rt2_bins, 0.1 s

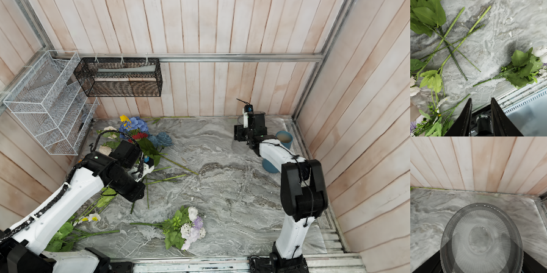R 527 -238 160, 80 8 -59, 9 -100 0, 72. L 219 183 178, 12 -13 -98, -57 -82 4, 30. Camera -117 -42 901, 63 -2 -77, -3 -100 0

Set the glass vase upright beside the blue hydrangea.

0 128 128 128 127 127 128 71 133 129 128 128 129 142 173
